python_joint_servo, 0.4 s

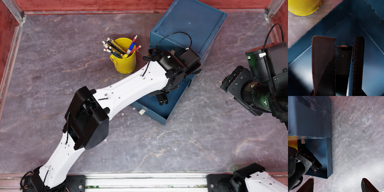R joints 21 64 81 -77 8 57, 233 -239 276, 51 4 -86, -53 -78 -34, 60. L joints -52 136 124 -73 -20 -68, 337 -41 81, 33 15 -93, 29 -95 -6, 44. Camera -18 0 822, 39 1 -92, -1 -100 -1
right.servo_j([0.367, 1.113, 1.406, -1.344, 0.132, 1.000])
right.gripper.move(0.060)
left.servo_j([-0.913, 2.367, 2.161, -1.275, -0.357, -1.192])
left.gripper.move(0.044)

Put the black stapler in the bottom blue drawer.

left.servo_j([-0.919, 2.371, 1.969, -1.045, -0.357, -1.206])
left.gripper.move(0.020)
